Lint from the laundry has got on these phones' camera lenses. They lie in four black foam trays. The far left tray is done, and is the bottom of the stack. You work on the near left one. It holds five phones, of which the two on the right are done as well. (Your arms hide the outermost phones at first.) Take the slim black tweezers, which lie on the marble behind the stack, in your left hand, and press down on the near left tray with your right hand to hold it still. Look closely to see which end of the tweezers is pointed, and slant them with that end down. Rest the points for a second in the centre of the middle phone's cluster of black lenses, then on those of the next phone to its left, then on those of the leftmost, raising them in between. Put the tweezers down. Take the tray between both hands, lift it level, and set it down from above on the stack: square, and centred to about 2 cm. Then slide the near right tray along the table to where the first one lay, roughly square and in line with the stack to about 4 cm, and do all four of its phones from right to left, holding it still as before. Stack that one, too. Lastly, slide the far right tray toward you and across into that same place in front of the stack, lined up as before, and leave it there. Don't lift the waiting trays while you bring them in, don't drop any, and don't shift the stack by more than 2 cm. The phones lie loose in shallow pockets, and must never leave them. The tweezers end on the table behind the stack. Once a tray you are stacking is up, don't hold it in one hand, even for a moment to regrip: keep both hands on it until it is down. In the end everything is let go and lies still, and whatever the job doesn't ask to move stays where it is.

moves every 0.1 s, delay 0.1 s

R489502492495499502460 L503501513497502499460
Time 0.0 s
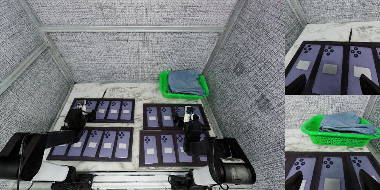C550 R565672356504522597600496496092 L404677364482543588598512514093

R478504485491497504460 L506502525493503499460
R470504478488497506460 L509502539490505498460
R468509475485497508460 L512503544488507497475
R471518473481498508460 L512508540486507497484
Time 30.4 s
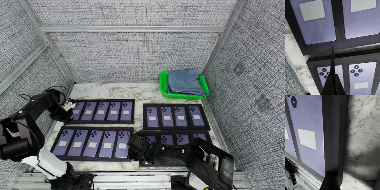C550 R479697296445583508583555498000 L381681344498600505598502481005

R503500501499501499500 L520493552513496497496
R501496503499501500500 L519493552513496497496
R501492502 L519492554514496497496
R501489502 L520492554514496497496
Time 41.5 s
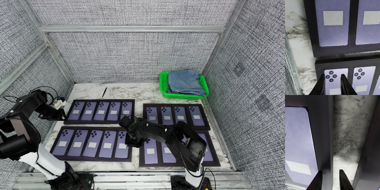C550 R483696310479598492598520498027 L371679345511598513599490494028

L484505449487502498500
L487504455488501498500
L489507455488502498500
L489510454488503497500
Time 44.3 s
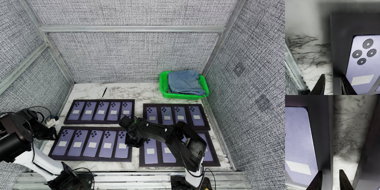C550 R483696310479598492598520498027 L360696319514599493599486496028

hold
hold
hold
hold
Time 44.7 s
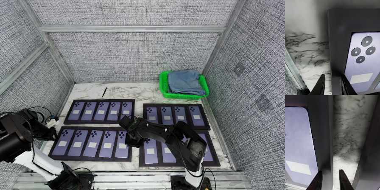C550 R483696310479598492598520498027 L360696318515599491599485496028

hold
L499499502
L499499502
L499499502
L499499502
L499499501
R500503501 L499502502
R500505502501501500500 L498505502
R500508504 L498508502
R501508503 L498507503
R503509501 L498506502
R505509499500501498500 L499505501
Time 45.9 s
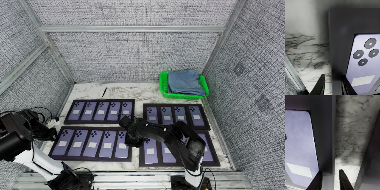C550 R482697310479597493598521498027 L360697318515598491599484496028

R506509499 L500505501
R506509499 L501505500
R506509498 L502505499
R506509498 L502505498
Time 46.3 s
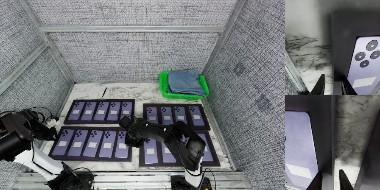C550 R482697311479597493598521497027 L360697319514599492599485496028

R506508498 L502505498
R505506498 L503505498
R505505498 L502503498
R505505498 L502503498
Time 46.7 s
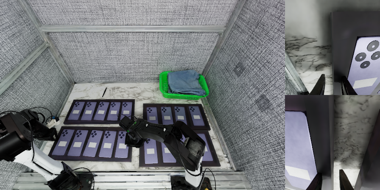C550 R482698310479597493598521497027 L360698319514599492599485496028

R505505498 L502503499
R505505498 L502503498
R497501500500501501500 L506501498499500497500
R491497501500500502500 L509499497499500496500
R489496502500500503500 L510499497499500496500
R485494504501500505500 L515499495499500494500
R482493506502500507500 L518499493498500492500
R482492506502500507500 L518499493498500492500
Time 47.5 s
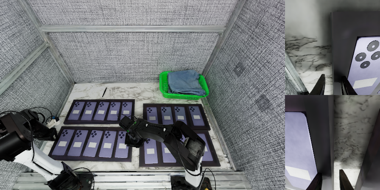C550 R482698311479597493598521496027 L360698319514599492599485496028

R480491507503499508500 L521498492497500490500
R479490506503499508500 L523498491497500489500
R477489507503498509500 L525498490497500489500
R474488507503498510500 L527498489496500487500
R471486508504498512500 L530498488496500486500
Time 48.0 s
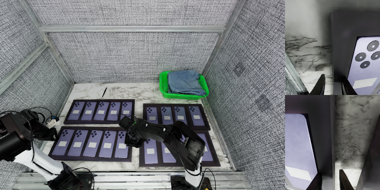C550 R482698311478597494598522496027 L360698319515599492599485496028

R471486508504498512500 L529497488496500487500
R471486508504498512500 L523497492497500490500
R471486508504498512500 L523497492497500490500
R471486508504497512500 L523497492497500490500
R471486508504497512500 L523497492497500490500
R472486509504497512500 L523497492497500490500
R471486509504498512500 L523497492497500490500
R471486508504498512500 L522497492497500490500
R472486508504498512500 L522497492497500490500
R464483510505497515500 L531497489496499485500
R456481511506496518500 L541496486494499481500
R451477512506496520500 L547494484493499478500
R446474513507495522500 L553492482492499475500
R446474513507495522500 L552492482492499475500
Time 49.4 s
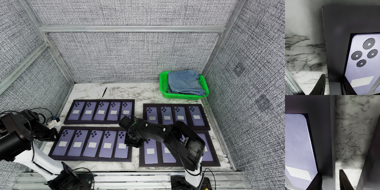C550 R482698311478597493597522495027 L362698318518598491598482496027

R447474513507495522500 L552492482492499476500
R449477512507495521500 L552494482492499476500
R451480512506495520500 L552495481492499476500
R459487509506496516500 L546499483494499478500
R466494507506497513500 L539502485495499481500
R480501503506498507500 L528504490499499486500
R492508500506499501500 L519506493501499491500
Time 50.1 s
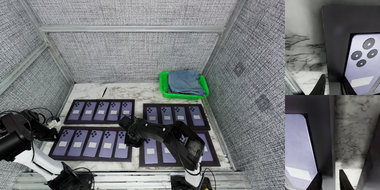C550 R482698311478597493598521495027 L362698318518598491598482496027

R494509500505499501500 L518506494501499491500
R499510498506500499500 L514506495503500494500
R505512496507501496500 L512507495504500495500
R506513495508501496500 L510507495505499496500
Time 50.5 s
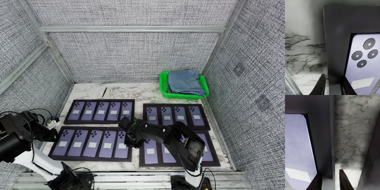C550 R482698311479598497598521495027 L362698318518598495598482497027

R508513494508502495500 L509507496505499496500
R508513494507502495500 L510507495505499495500
R508513494507502495500 L510507495504499495500
R509513494504501494500 L509507495503499496500
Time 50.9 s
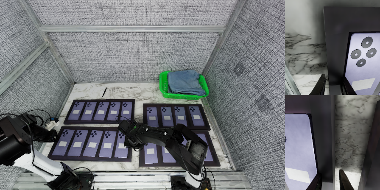C550 R482698311479598505598521496027 L362698318517599502599483496027

R510513494502501494500 L507506496501499497500
R510513494501501494481 L506507497500499497482
R510513495500501495482 L504507498500499498482
R514513495500501492490 L499505500501499501490
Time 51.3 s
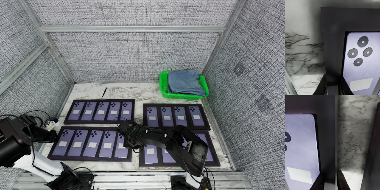C550 R481698311479597509598521496020 L363698318518598505598482496020

R514512496500501491490 L496504502501499502490
R512509498501501491490 L494502504502499504490
R511506499501502491490 L493500505503499506490
R509502501502502492490 L491497507504499506490
R507498504503502494490 L488494509505499507490
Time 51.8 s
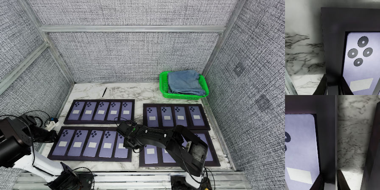C550 R481698311480598509598520496019 L363698318517598506598483496020

R506499503503501495490 L491495508504500505490
R505499503503501495490 L494496506503500504490
R504499503503501496490 L496497505502500503490
R503500502502501496490 L498499503502500502490
R503500502502501496490 L499499503
R503500502502501497490 L498499503
R503500502502501497490 L498499503
R503500502502501497490 L498499503
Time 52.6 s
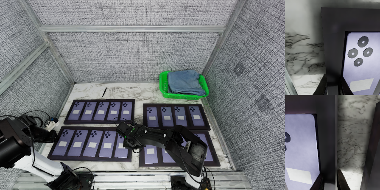C550 R481698311481598510598519496019 L363698318517598506599483496020

R503500502502501497490 L498499503
R503500502502501497490 L498499503
R503500502502501497490 L498499503
R503500502502501497490 L498499503
R503500502502501497490 L498499503
R503500502 L498499503
R503500502 L498499503
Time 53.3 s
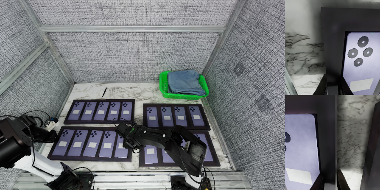C550 R481698311483598511598518496019 L363698318517598506599483496020

R503500502 L499499503
R502500502 L498499503
R502500502 L498499503
R502500502 L498499503
R502500502 L498499503
R502500502 L498499503
R502500502 L499499503
R502500502 L498499503
R502500501 L498499503
L498499503
R496495497499499501490 L491493506503499506490
R492491495498497502490 L485488509504499510490
R491490494497497502490 L483486509505499511490
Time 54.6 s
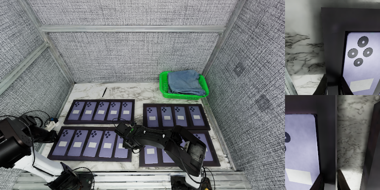C550 R481698311484598511599517496019 L363698318517598506599484497020

R494489496498498502490 L487486508504499509490
R495490497498499501490 L490485505503500507490
R496489498 L491484505502500506490
R496488498499500501490 L493483503501500505490
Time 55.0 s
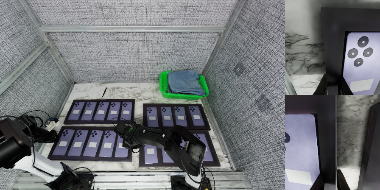C550 R481697311486598511599514496019 L363698318517598506599484497020

R496488498 L493481503501500505490
R496487499 L494479502501500505490
R495486499 L494478502501500505490
R495485500500500503490 L494476502501500505490
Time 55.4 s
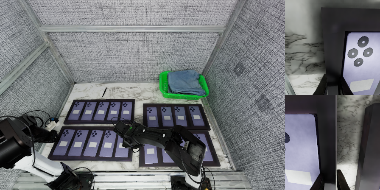C550 R482695311488599511599512497019 L364698318517598506599483497020

R495484500500500503490 L494476502501500504490
R495483499500501503490 L494476501501500504490
R496484499500501503490 L494477501500500504490
R496485499500501504490 L495478500500500504490
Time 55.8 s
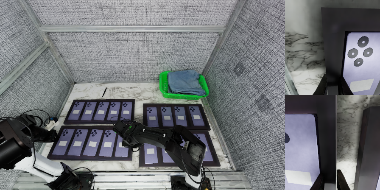C550 R482694312489599511599511497019 L364696318517598506599483497020

R496486499500501504490 L495479500500500503490
R496487499500501504490 L496481500500500503490
R495487499500501504490 L496481500500500503490
R496487499500501504490 L496482499500500503490
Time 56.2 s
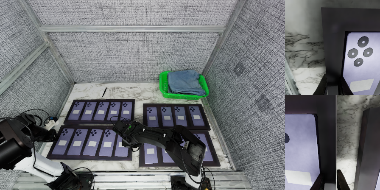C550 R482693312489599511599511497019 L363695318517598506599484497020

R496487499500501504490 L496482499500500503490
R496489498500501504490 L497484499
R497492498500500503490 L497490499
R498496498 L498497499
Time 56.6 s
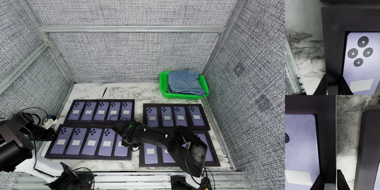C550 R481691312488599512599513496019 L363691318515599507599485496020

R498498498 L497501499
R498499499 L497502499
R498499499 L497502499
R498499500 L497502500
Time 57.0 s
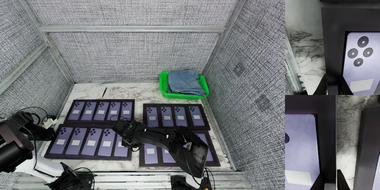C550 R481691311488599511599513496019 L363690318515599506599485496020

R498499500 L498502500
R498499500 L498502501
R498499500 L498502501
R498499500 L498502501
R498499500 L498502501
R498499500 L498502501
R498499500 L498502501
R498499500 L499502502
R498499500 L499501502
L499501502
L498501501
L498501501
L499501501
R499496500 L499498501
R499493501 L499495501
R499486501 L499488501
R498480501 L499481502
R497478511 L499479511
R498479520 L499479519
R499485533 L499485530
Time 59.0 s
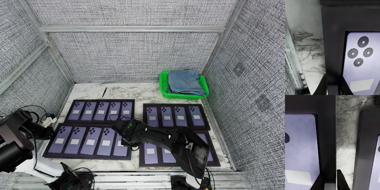C550 R481686312487599511599513496019 L363686319515599506599485496020

R499491541 L499493537
R497499546 L497499541501498502490
R495503547 L496501540501498502490
R494503547499497501490 L495499540501498503490
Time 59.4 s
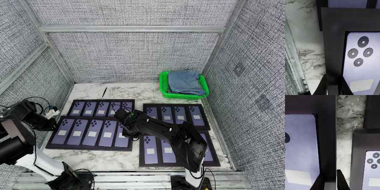C550 R482682323488599512599513495019 L364684331516598506599484495020

R494502547 L494498541501498503490
R495503547 L495498542501498503490
R495503546 L495498542501498503490
R495504545499498501490 L496499541501498504490
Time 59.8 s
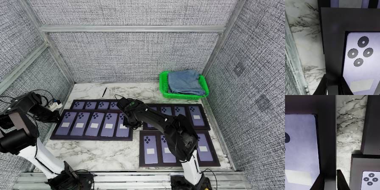C550 R482682338488598513599512497019 L364683345516598507599484496020

R495504544 L496498540501498504490
R496505544 L496498540501498504490
R496505543 L496498541500498503490
R497506542498498501490 L497499540500498503490
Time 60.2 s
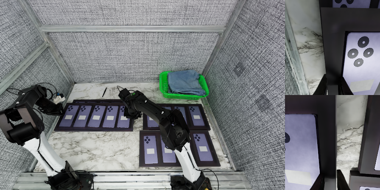C550 R481681353488598514599512498019 L363683358515598508599485497020

R498507538497498501490 L498500535499499503490
R499508526497498501490 L498501524499499503490
R499509520497499501490 L498502518498499503490
R498510515497499501490 L498503514498499503490
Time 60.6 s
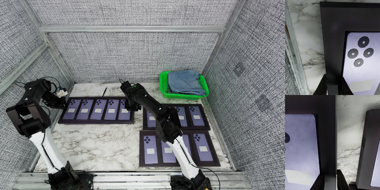C550 R481681365489598515599512499019 L363683370515598509599485498020

R497511516 L497503515498499503490
R497512513 L497503511499499503490
R498513509498499501490 L497505508498499503490
R498515507 L498506505498499503490
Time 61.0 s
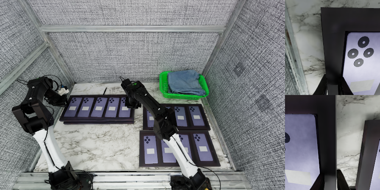C550 R481681370489598515599512499019 L363684374515598509599485498020

R498516507499499501490 L497507506498499503490
R497517508 L496508505498499503490
R496518506 L496509503499499503490
R495520506 L495510501499498503490
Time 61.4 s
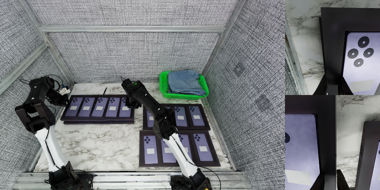C550 R482682370489598514599511498019 L364685376515598508599485497020

R495520506 L495509500499498503490
R495518505 L495508500499498503490
R496515504 L496506500499498503490
R496513503 L496505500499499503490
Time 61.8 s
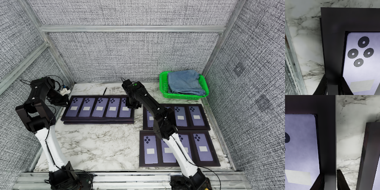C550 R481685371488598514599512498019 L363686376515599508599486497020

R497512503 L497505499
R497511502 L497504499
R497510502 L497504499
R497509503 L497502500
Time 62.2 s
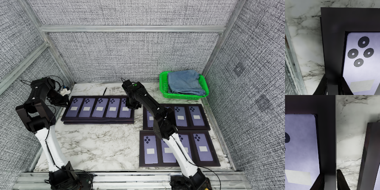C550 R481686371488598514599512498019 L363687376514599508599486498020

R497508503 L497501500
R498506502 L498500500
R499502500
hold
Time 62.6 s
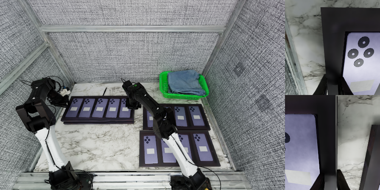C550 R481688372487598514599513499019 L362688376513599507599487499020

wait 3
R500502499499500499490 L499501500
R499505499 L499505500
R499508499 L498507500
R499509499498500499490 L498508500
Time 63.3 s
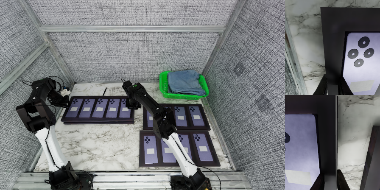C550 R481689372487598513599513499019 L362689376512599507599488499020

R500508499 L497507501
R499509500 L497507502
R500507499 L497505502
R500506499 L497505503
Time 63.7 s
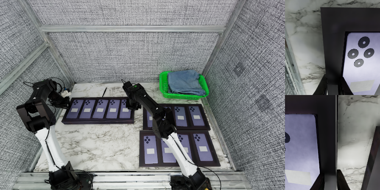C550 R481691372487598512599513500019 L362691375512599506599488500020

R500507498 L498505503
R500508498 L498505503
R501508497 L498505502
R502509496498501498490 L499505502
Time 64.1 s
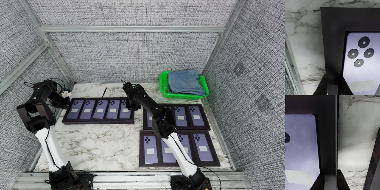C550 R480692373487598513599513500019 L362693375512599506599488500020

R502510495497501498490 L499505502
R503511495497501498490 L499505501
R503511495497501498490 L499505501
R502511495497501498490 L499505501
R503511495497501498490 L500505501
R503511495497501498490 L500505501
R503510495497501498490 L500505501
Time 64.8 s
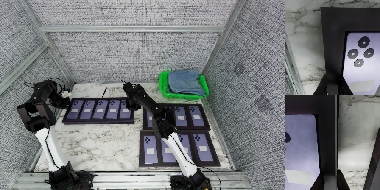C550 R480692373487598513599513500019 L362693375512599506599488500020

R503510495497501498490 L499505501
R502510495497501498490 L499505501
R502510495497501498490 L500504501
R507502495497502501506 L502497503503500494506
R511494495497502505500 L504490506504500489500
R510495495497501509500 L504490506504500486500
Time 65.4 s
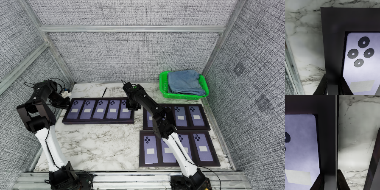C550 R480692373486598513599514500019 L362693375512599506599488500020

R507495494497501511500 L504490507505500483500
R506495495497500513500 L504492504505499480500
R506496495496500513500 L504493502505499479500
R506496495495500509500 L504493502505499482500
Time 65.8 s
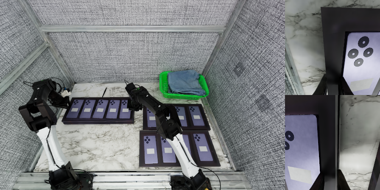C550 R480692373476596516597524500020 L362692376518598505598482499020

R506496495495500505500 L504493502505499486500
R506497495495500503507 L504492502505499489507
R505497495497499501500 L504492502505499490500
R505497494497499499507 L502492502505499491514
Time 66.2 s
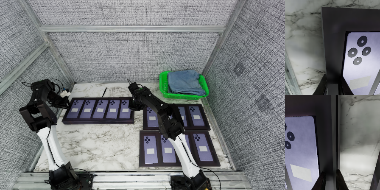C550 R481692373470594514595530498016 L362693376523597505597477500020

R507496494498499498507 L500492502504499493500
R509494494498499497509 L500492502503500498500
R511492495498499496505 L504495503501501501496
R510486496498499496500 L505494503501502501500
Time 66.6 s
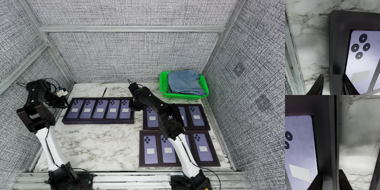C550 R481693373470595513595530498026 L359690376525596508597475501033

R509482496499498496500 L505490503502502502500
R507482498499498496500 L505489503
R506486499500499497500 L506490503503501500500
R506490498 L507489504503501500500
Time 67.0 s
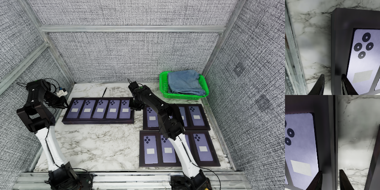C550 R482690372472595512596529498027 L358690375523597507597477502030

R506496497 L507489504503501500500
R506496497 L507488505504502500500
R505496497 L506488505504501500500
R504495498 L506489505503501500500
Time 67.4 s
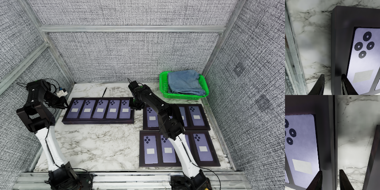C550 R483689372473596512596527498027 L358690375523597507597477502030

R502494500 L506491505503501499500
R501494502 L505496504
R500495502 L503499503
R500497502 L501499502
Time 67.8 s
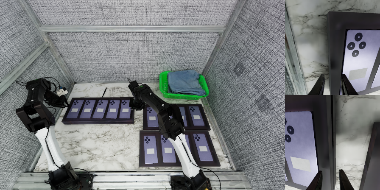C550 R483688371474596511597526499027 L360688376523597509597477500030

R500498501
R500498501
hold
hold
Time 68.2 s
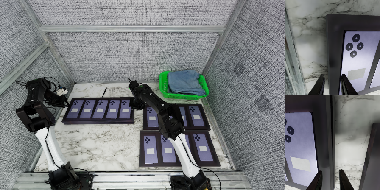C550 R484688371474596511597526499027 L360687376524597510597476500030

hold
L500502499
L500502499
L501503498
L501504498
